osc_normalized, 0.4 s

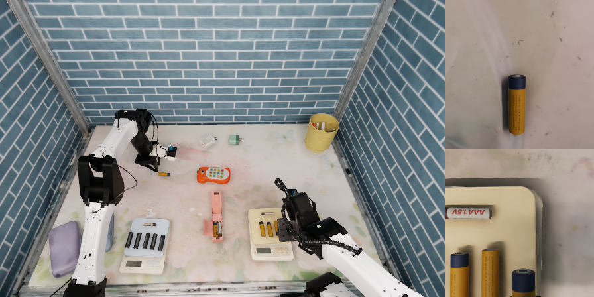R 214 -254 80, 50 2 -87, 3 -100 0, 13. L 482 204 57, -6 -24 -97, -99 15 2, 29. Camera -143 -31 866, 66 -2 -75, -3 -100 1

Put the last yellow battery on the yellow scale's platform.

[0.044, 0.015, -0.135, 0.000, 0.000, 0.000, 1.00, -0.004, -0.077, -0.212, 0.005, 0.001, -0.025, 0.35]
